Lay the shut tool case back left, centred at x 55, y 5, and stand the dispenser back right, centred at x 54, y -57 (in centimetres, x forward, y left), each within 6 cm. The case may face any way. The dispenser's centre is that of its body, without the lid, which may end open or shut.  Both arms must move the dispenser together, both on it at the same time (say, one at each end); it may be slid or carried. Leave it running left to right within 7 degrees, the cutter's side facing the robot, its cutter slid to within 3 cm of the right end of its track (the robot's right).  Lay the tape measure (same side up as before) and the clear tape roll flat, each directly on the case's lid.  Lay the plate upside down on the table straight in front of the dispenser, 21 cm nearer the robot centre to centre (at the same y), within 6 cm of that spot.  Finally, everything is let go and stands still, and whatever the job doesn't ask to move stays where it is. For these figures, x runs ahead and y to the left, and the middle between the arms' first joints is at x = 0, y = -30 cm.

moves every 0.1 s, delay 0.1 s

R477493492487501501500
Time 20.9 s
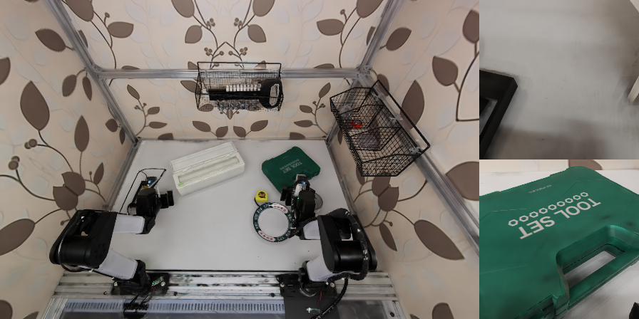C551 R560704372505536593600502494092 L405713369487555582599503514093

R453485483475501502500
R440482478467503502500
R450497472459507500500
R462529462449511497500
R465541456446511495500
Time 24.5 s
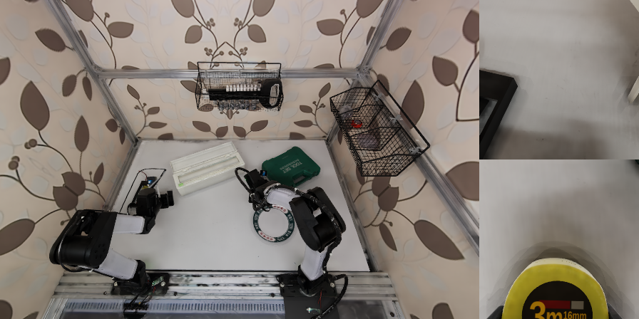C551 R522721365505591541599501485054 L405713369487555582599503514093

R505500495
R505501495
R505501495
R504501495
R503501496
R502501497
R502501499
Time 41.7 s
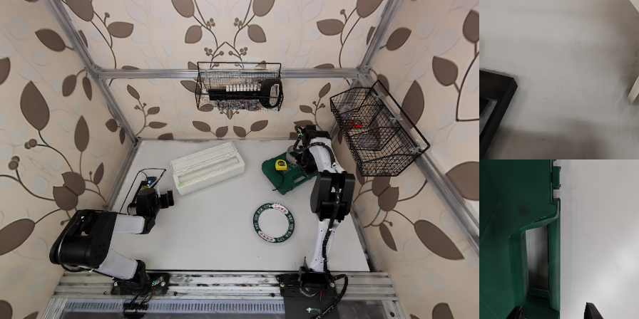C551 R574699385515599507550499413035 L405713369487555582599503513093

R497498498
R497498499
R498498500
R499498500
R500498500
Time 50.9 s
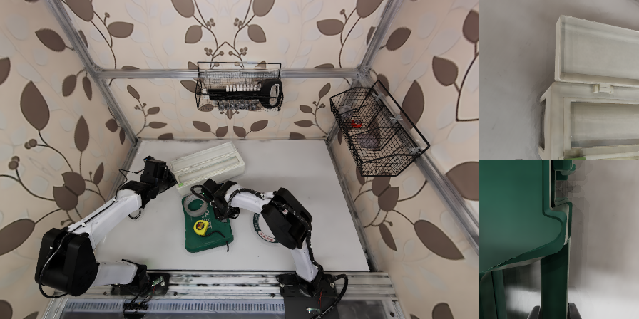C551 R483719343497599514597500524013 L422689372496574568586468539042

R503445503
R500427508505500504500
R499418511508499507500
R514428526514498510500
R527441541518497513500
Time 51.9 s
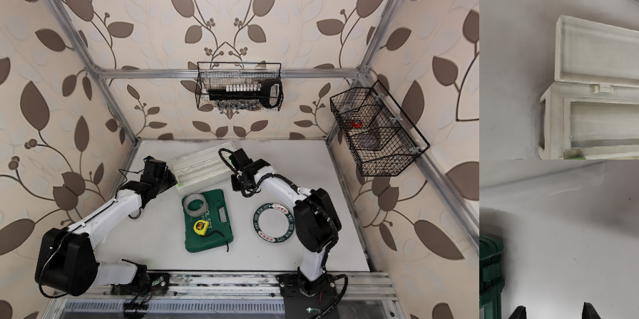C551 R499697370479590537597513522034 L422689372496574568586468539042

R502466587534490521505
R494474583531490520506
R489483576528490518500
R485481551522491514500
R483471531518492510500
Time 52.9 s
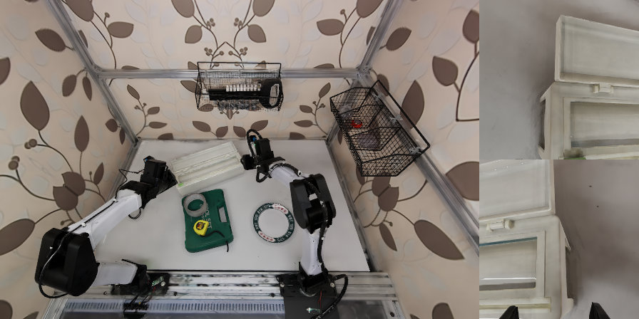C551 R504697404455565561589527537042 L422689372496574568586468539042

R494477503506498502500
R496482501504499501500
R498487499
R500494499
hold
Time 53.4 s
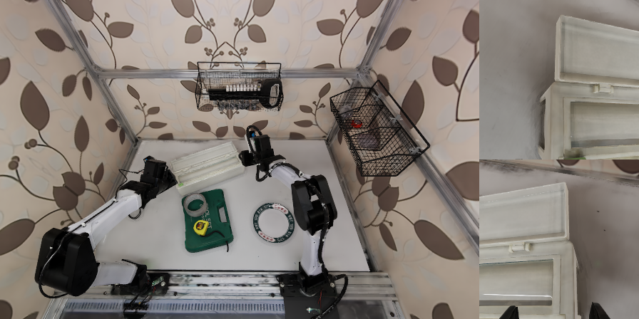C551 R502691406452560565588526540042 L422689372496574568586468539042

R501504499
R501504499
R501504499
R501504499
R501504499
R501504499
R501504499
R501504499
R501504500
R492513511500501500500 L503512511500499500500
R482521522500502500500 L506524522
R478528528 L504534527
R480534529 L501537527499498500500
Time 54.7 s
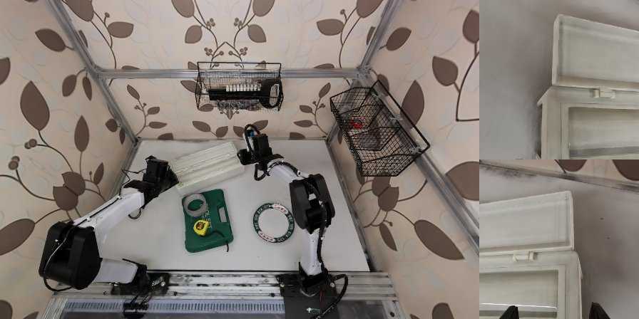C551 R498691409452559565587526541042 L423693375496574567587469539042

R493537519498503500500 L499527520
R502536513499503500500 L499522514
R506533507499503500500 L499522506
R508534504 L500525500
R508539502499503500500 L499528498
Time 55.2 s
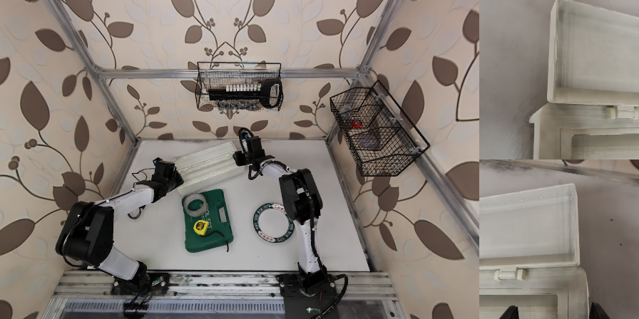C551 R494701413452559565587526541042 L424704380496574567586469540042

R506542501498502500500 L499528499
R505531502 L498522498
R505520503 L498519495496500501500
R506520501497502499492 L497519491494501502493
R506519500497502499492 L498519491494501502492
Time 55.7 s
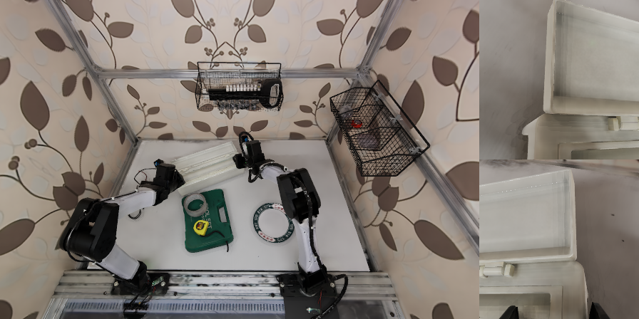C551 R494705414452558566587526541041 L424705383497570571585465538041

R506519500497502499487 L498517490493501502488
R506518499496502499491 L498517490493501502492
R505514499496501499482 L500514490493502501482
R503511498496501499486 L501512490493502501485
R501509496496500500478 L502509490492503500477
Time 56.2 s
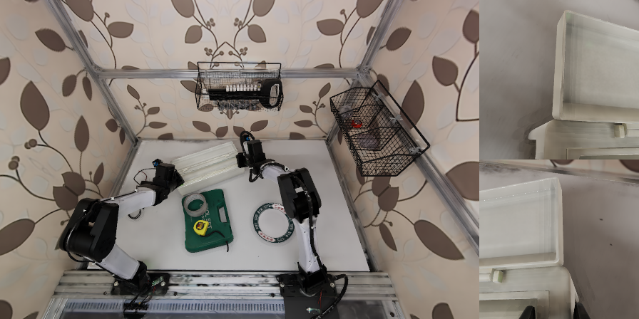C551 R496704415454557568589525539022 L423705383494569572585465540024

R501506496495500499479 L501505489492503501478
R501506496495500499479 L501505489492503501478
R501507496495500499479 L502506489493503500490
R501507496496500500490 L502506490494502500490
R501507496496500500490 L502506491494502500490
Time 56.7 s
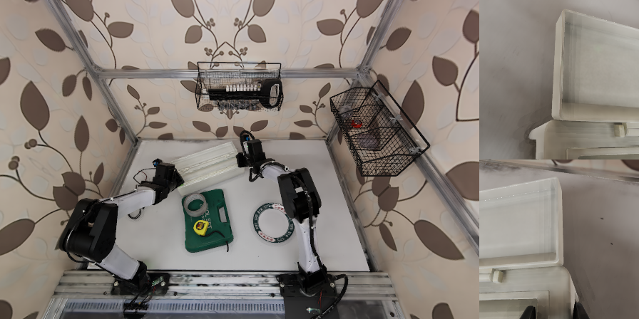C551 R496704415454558567589525539022 L423705383494570571585466540023

R501507496496500500490 L503506491494502500490
R501507496496500500490 L502506491494502500490
R501507496496500500490 L502506492495502500490
R502507497497500500490 L501505493496502500490
R502507497497501500490 L501505495497501500490
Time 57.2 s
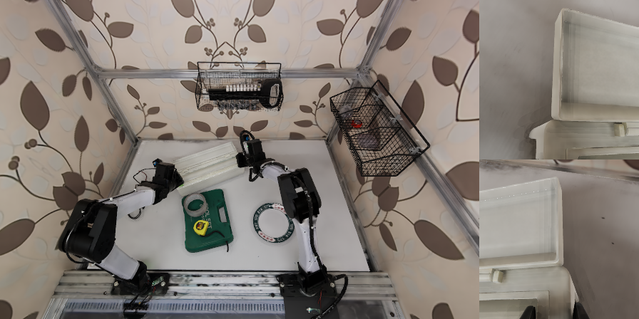C551 R496704415453558567588525540022 L423704382495572570585467540023

R502506497497501500490 L501505496
R502506497497501500490 L501504497
R502506498497501500490 L500504497
R502506498497501500490 L500504497
R502506498497501500490 L500504497
R502506498497501500490 L501504498
R502506498 L500504497
R502506498 L500504498
R502506498 L500504498
R501505498 L500504498
R501505498 L500504498
R501504498 L500504498
R501504498 L500504498
R501504498 L500504498
R501504498 L500504498
R501504498 L501503498
R501504498 L500503498
R501504498 L500503498
R501504498 L500503498
R501504498 L500503498
R500504498 L500503498
R497478507506500503490 L501485510506500499490
R493451517514499507490 L502467521513500498490
R496445516514499507490 L504459519513500498490
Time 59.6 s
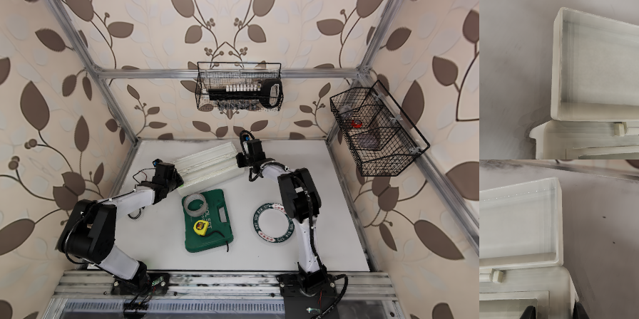C551 R496704415453558566588525540021 L423704382495572569586467540023

R498440515513500506490 L508452517512501497490
R509436514514501506490 L517453521511503498490
R520433516516503507490 L525454527511504498490
R543436518518507506490 L545456538513507498490
R562439520520510506490 L562460549516511498490
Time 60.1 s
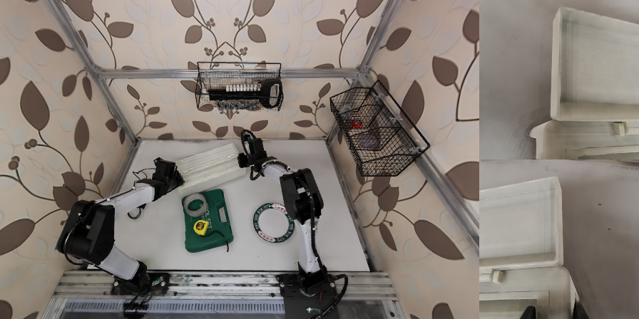C551 R499704412455563564589527536021 L426703381497577564587470540023

R570440522522511505490 L570461553517512497490
R567440523523510504490 L569459553518512496490
R562440524524510503490 L565456551518511496490
R561440525525510502490 L565454551519510495490
R562441525525510501490 L567453552519510495490
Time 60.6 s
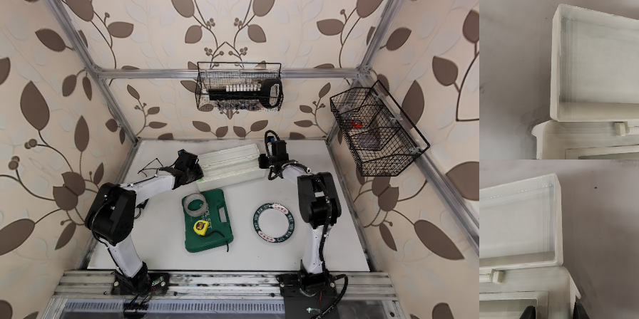C551 R526704410465564568594528521022 L449704391508578562592471525023

R564441525525510500490 L570452552519510494490
R565441524525510499490 L572451551519510493490
R565441523525510498490 L572450550518511492490
R565444522523511497490 L573449550518511491490
R565446521522511495490 L574448549518511490490
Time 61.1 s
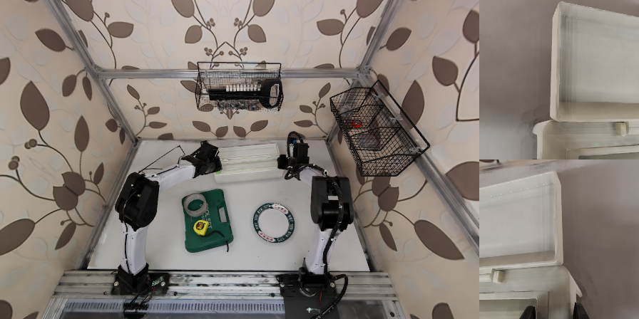C551 R550704409475564573595530507022 L471704402516578560596472510023

R562447523522509495490 L569447545518508490490
R559449525521507494490 L566447540518505489490
R552450528521504493490 L559448533517502488490
R547450531521501492490 L554448529517499488490
R544449536522499491490 L549450526517497487490
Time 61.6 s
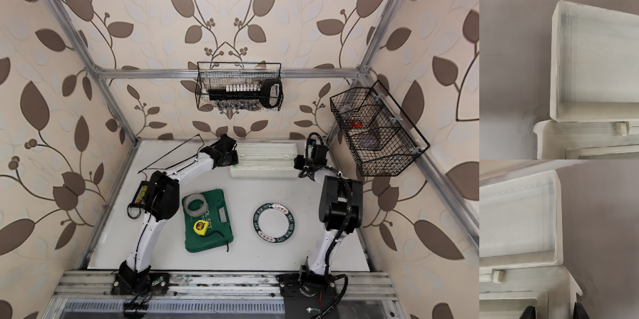C551 R570704409483564575595531496022 L490704411523579557596473498022

R543448539524498491490 L548451526517496487490
R533459536523498491490 L538460526517495487490
R523471531521499491490 L529469526517496487490
R512485523515499492490 L515484517512496490490
R507498516509499493490 L509499512506496493490
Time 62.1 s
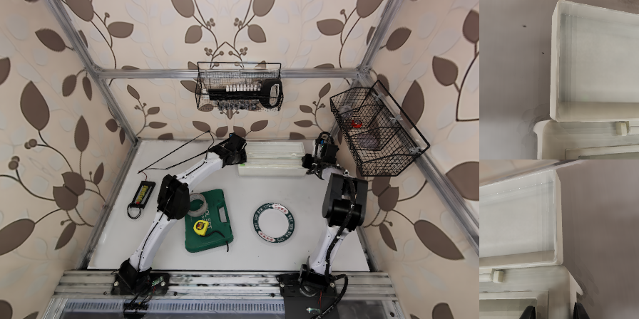C551 R578704411482563576595531496022 L499705413523577559596473497022

R508502513507500494490 L508502509505496494490
R509504512506500494490 L508505507503497495490
R508504512506500494490 L508505508503497495490
R508504512506499494490 L508505508503496495490
R509504512506500494490 L508505508503497495490
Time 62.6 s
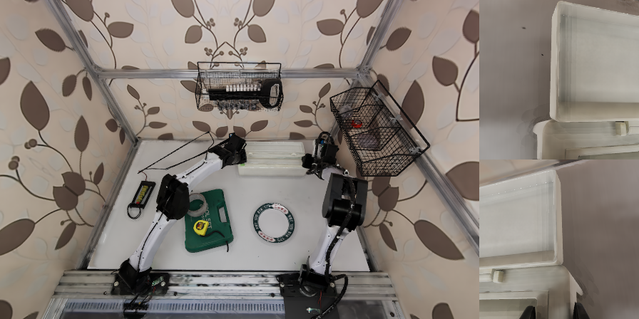C551 R579704411482563576595531496022 L499705413524577560596473497022

R508504512506499494490 L508504508503497495490
R508504512506500494490 L508505507503497495490
R508504512506499494490 L508505508503496495490
R509504512506500494490 L508504508503497495490
R508504512506499494490 L508504507503497495490
R508504511505500494490 L508504507503497496490
R508504510505500494490 L508504507503497496490
R508504509505500494490 L508504506503498496490
R507504507503500494490 L507504505502498496490
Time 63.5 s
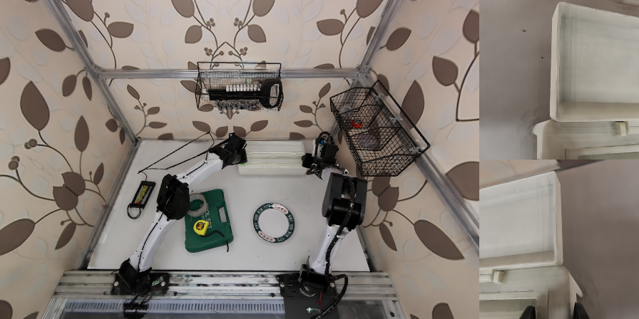C551 R579704412483561578595531497022 L499705414523576561596472498022

R507504505502500495490 L506504504501499497490
R506504504502500495490 L506504503501499497490
R506504504502499495490 L505504503501499497490
R506504503501499495490 L505504503
R505504503501499495490 L505504502
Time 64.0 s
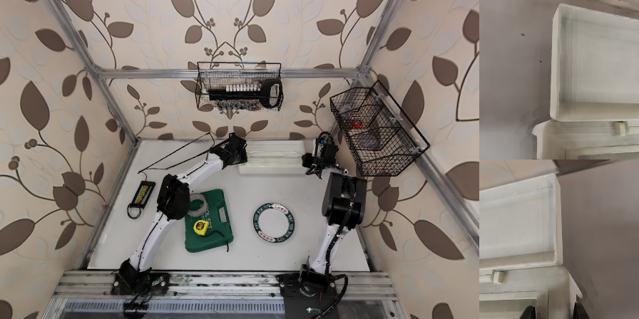C551 R579704413483559579595531497022 L499705415523575562596471499022

R505504503501499495490 L505504502
R505504503501499495490 L505504502
R505504503501499495490 L505504502
R505504503501499495490 L505504502
R505504503501499495490 L505504502
R505504503501499495490 L505504502
R505504503501499495490 L505504502
R503502499500499495527 L499499503501499497527
R502501496500499495527 L494495504501499497527
R502497498502498494522 L494494502502500498522
R501490502505495492500 L491487500502502503500
R501476503511495484500 L490474496507503506500
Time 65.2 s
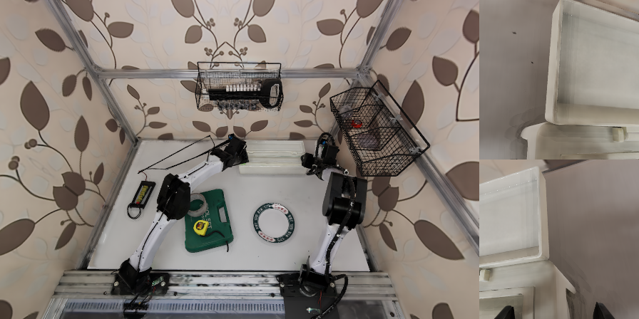C551 R581706413485561578594533492047 L502707416528572564593463501048

R501464503518495476500 L489461494511503507500
R500451502523497470500 L490449493513503507500
R498439503527498466500 L493437493514503508500
R488428504522497469500 L490431486515502507500
R477417505517496473500 L485426478515501506500
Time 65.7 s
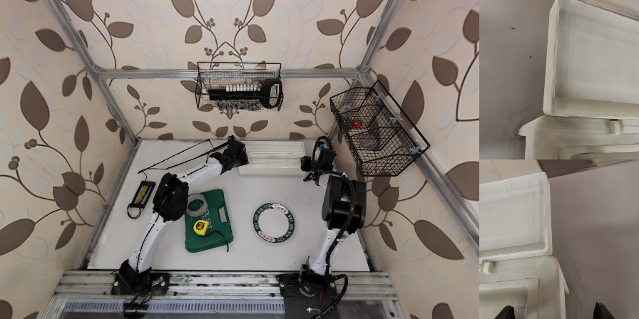C551 R580704409495556583598519493047 L501706413529570565593462500048

R457412501508495480500 L473426463514499504500
R441413495501494485500 L466425456515498501500
R432425493497494488500 L458429446512496502500
R430443490495496491500 L455431444509494503500
R432458486493498492500 L463431446505492505500
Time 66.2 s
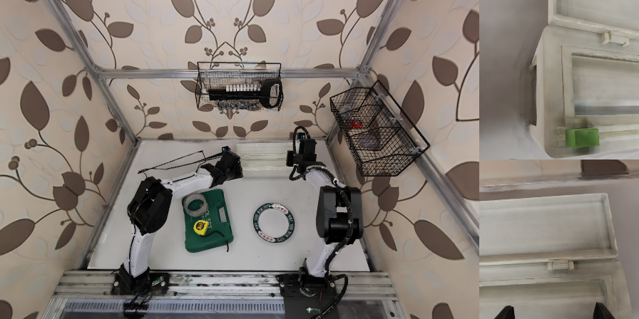C551 R558691405498565576600507497047 L493702389527574562594466500049

R433462484493499492500 L473432444501492506500
R433459489494499493500 L481447439494492510492
R433462492494499494500 L481464432488491514492
R433471493492499495500 L480477430485491515490
R431478491491498496500 L480480430485490515494
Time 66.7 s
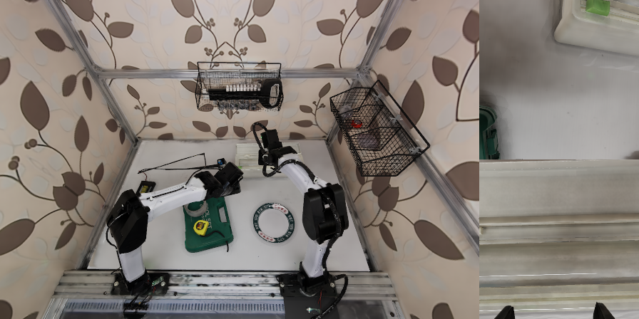C551 R527687397500580560600502498047 L490696362517585550596475511040

R437486497492498498500 L475493441484490518495
R442493502493498500500 L473504452482491521500
R466490505498498500500 L475500474488494517500
R484482506503497500500 L477489488495498512500
R494473506507496501500 L484473498501501505500
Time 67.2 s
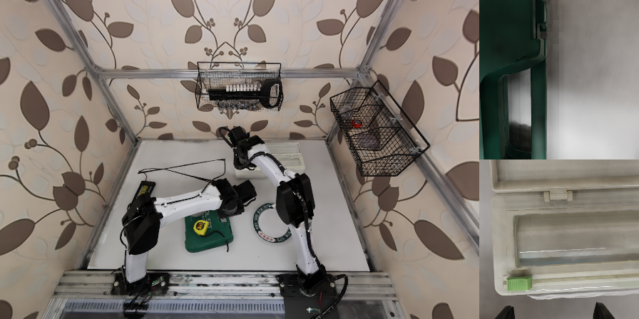C551 R505693394504591541600498495047 L487706340493596526596499527035

R492466512511494502500 L491465504505503501500
R490464516512493503500 L494465507506504500500
R490463518513493503500 L495465508507505500500
R491467516512493503500 L495468508507505500500
R493475512510494502500 L494473506506505500500
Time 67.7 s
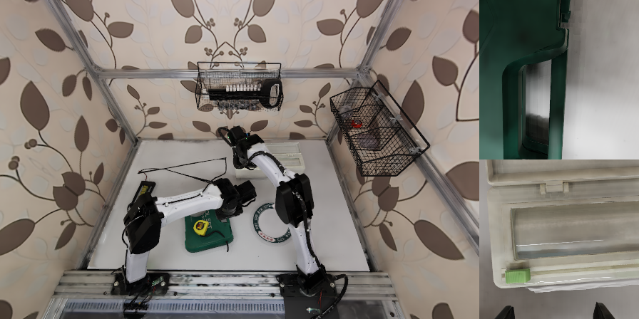C551 R505691394504591541600498494047 L485704339490597524596503529035

R495481507507495501500 L495481505505503500500
R497484504505496501500 L497491504503502500500
R498490502503498501500 L499499502
R498496501 L500503501
L500503501
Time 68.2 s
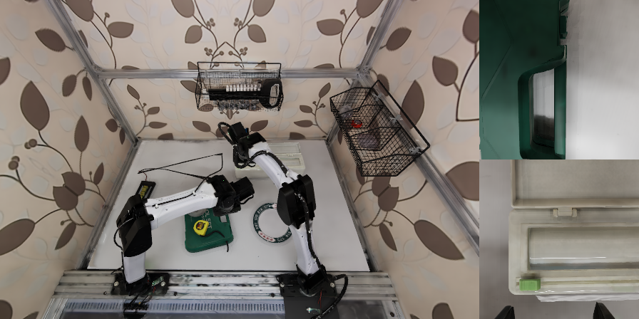C551 R504685396501588548600500499047 L484697340492595529597501525035

L500503501
L501503500
L501503500
L501503500
L500503500
L500503499
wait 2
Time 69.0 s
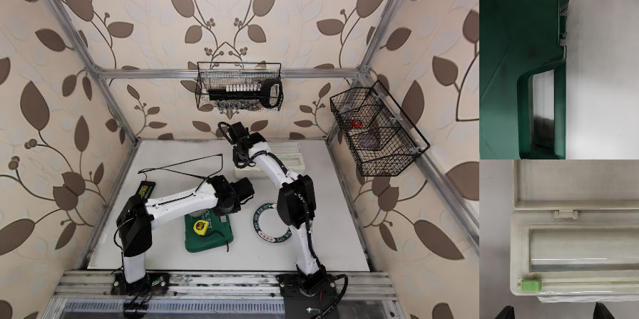C551 R504685396501588548600500499047 L484698341492595529597501525035

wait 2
R532502498502500501500 L503493533503501498500
R565502496504501502500 L506486566508503496500
R587502494506501504500 L509481584511505493500
R590493503511501506500 L509484584511507493500
R576493507516498507500 L511488574512509494500
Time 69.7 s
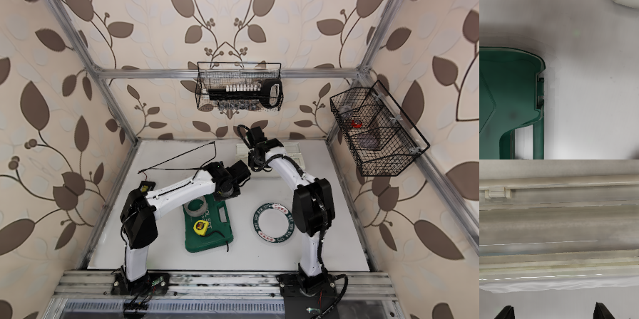C551 R525688392502588548600500494047 L484693359498593536596493525035

R564498505517494507500 L514488571513511493500
R559502505520493508500 L515492569514511492505
R559500507524494509500 L516495568515512491505
R559501511526495510500 L518501569519512488506
R555503515526494511500 L523506569522513485500
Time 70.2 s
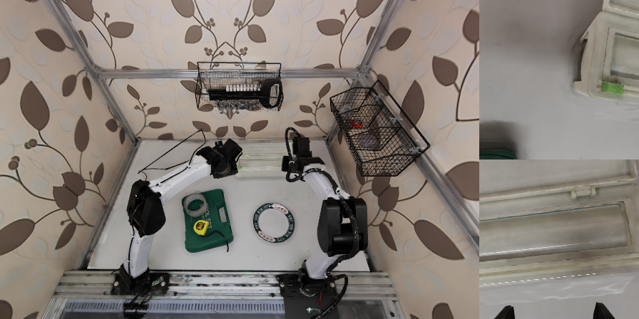C551 R556690390497578563599511490047 L485689385508586550597482516039

R541501522525493511496 L524501548518511487500
R528498527524493511500 L524496528512509491500
R510497523518492507500 L521493514508507494500
R498502515511492505500 L517494509505505496500
R494505506505494503500 L514497506503504497500
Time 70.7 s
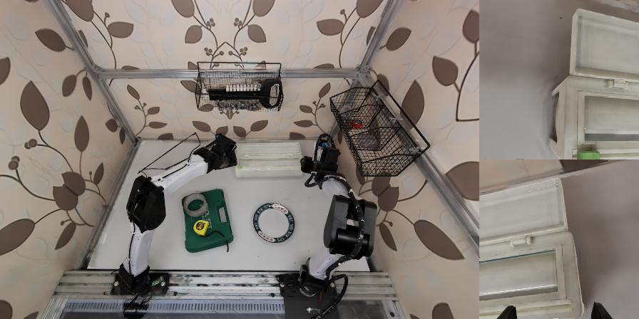C551 R574690396490559580597525494044 L487690398519576562596471506041

R496507502503496502500 L512499504502504497500
R497511499500497501500 L512499504502504497500
R499513498 L512499504502504497500
R499513498 L510501503501503498500
R499509499 L508502502
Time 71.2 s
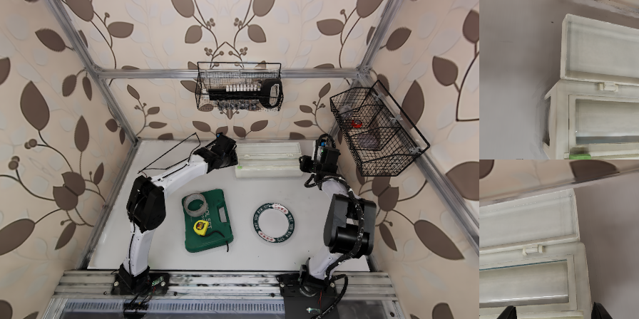C551 R572690398486555582596526499044 L488689399522575563595469503041

R501504499 L506501502
L504498501
L502496501
L500497500
hold
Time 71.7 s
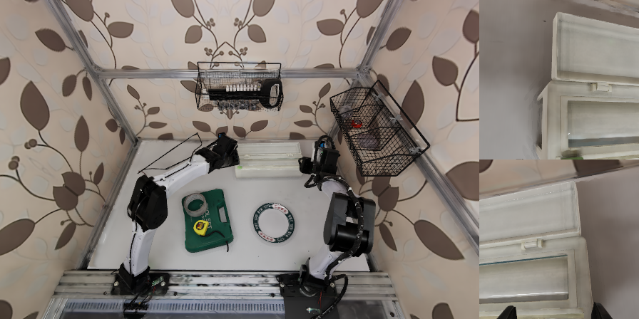C551 R572691397485556582596527500044 L490690399524575562595469501041

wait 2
R508507515501500500500 L503511512501498499500
R516514530 L507522524502496499500
R512517539502499500500 L510531529501497499500
R502512540503498499500 L507536528500497500500
R493509528504498499500 L501534516499498501500
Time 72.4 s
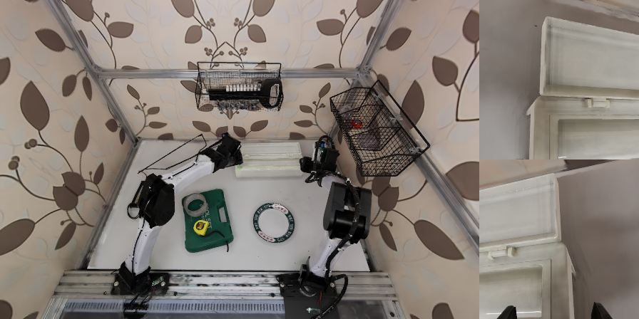C551 R576700404485558580596527498044 L495696405524574563595468501041

R490512519503498499500 L499529508499498501500
R494515509 L497524503
R501518504 L496527499
R502519501 L493533499
R499526499 L491534500
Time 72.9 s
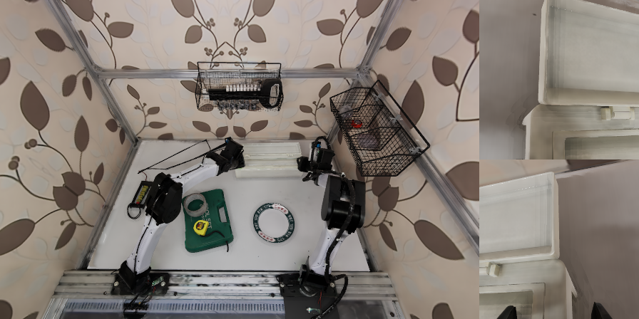C551 R575705409484555582596527501044 L496705407524574563595468501041

R498523498 L491524500
R498519496496501501500 L490520498497498502500
R498519493494501501490 L489520497496498503493
R498519493493501501490 L490520497496498503493
R499518493493501501487 L490520496496498503488
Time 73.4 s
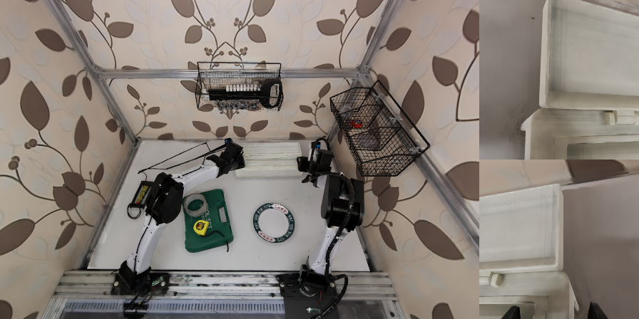C551 R575705411483550585597526504038 L497705408525571566594466501038

R499518492492502501491 L490519495495499503491
R500514493493502501482 L491515494495499503482
R500511494493502501486 L492511494495500503485
R498509492492501501478 L493510493495500503478
R498506491492501501478 L493508492494500503478
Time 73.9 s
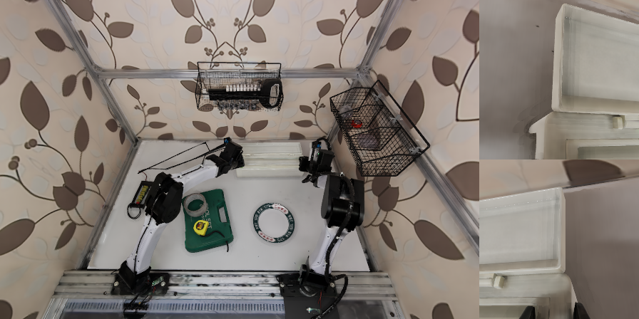C551 R576704412484550585597525504022 L496705409524570567594466502023

R498506491492501501479 L493508492494500503478
R498506491492501501490 L493508492494500503490
R498507492492501502490 L494508493495500503490
R498506492492501502490 L494508493495500503490
R498506492492501502490 L493508493495500502490
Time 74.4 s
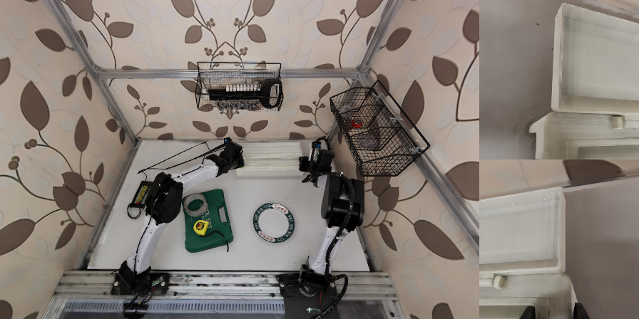C551 R576704411484550585597525504022 L496704409524571566594466502023

R498506492492501502490 L494508493495500502490
R498507492493502502490 L494508494495500502490
R498507492494502502490 L494508494496500502490
R498506494495501502490 L494507495497500502490
R498506495496501502490 L495507496497499502490
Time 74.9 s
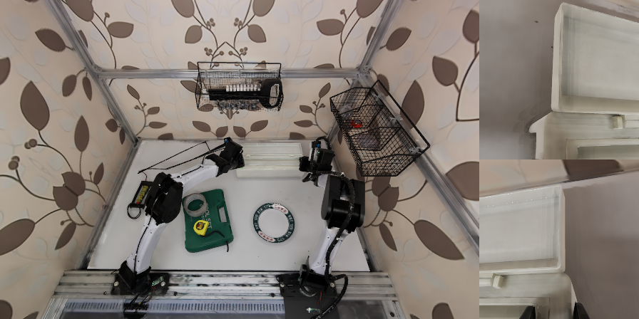C551 R576704410485553583597524503022 L496704408524572565594467501023

R498506496496501502490 L495507496497499502490
R498506497497501502490 L495507496497499502490
R498505498498500502490 L495507496497499502490
R498505498498500502490 L496506496
R498504498 L496506496
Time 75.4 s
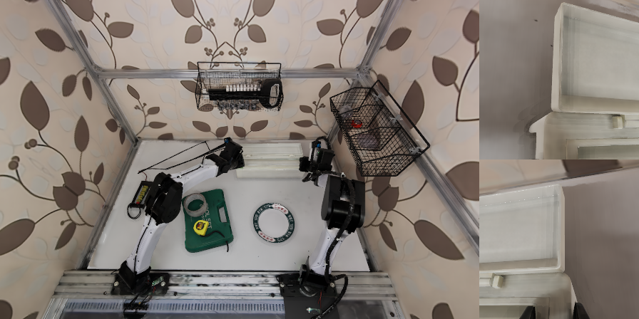C551 R576704410485554583597524502022 L496704408525572565594467501023

R498505498 L496506496
R499504499 L496506497
R499504499 L497506497
R499505499 L497506497
R499504499 L497506497
R499504499 L497506498
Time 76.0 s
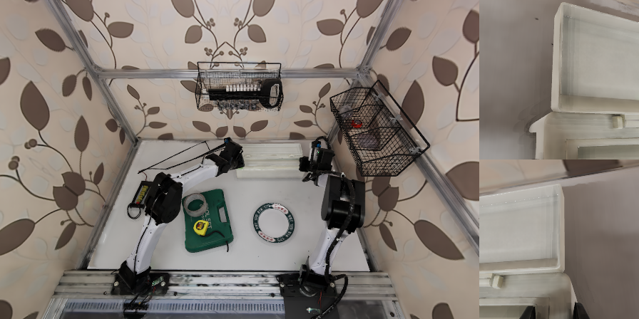C551 R576704410485554583597524502022 L496704408525572565594467501023

R499504499 L497506498
R499504499 L497505498
R499504499 L498505498
R499504499 L498505498
R499504499 L498505499
R499504499 L498505499
R499504499 L498505499
R499504499 L498505499
R499504499 L498505499
R499504499 L498505499
R499504499 L498505499
R499504499 L498505499
R499504499 L499505499
R499504499 L499504499
R508504503499501501490 L503505507499501501490
R517505507498503501490 L508507515498503502490
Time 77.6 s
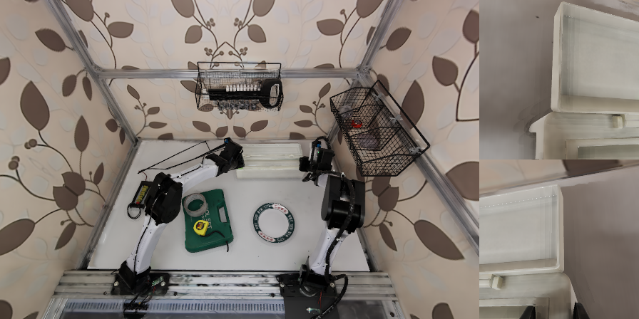C551 R576704410485554583597525501022 L496704407524573564594467502023

R520505510498504501490 L514506521499504501490
R524505510498505501490 L517506525501505500490
R522504508498505500490 L518506523501505499490
R522503507498505499490 L520505522502506498490
R513503502499503499490 L513505514503504497490
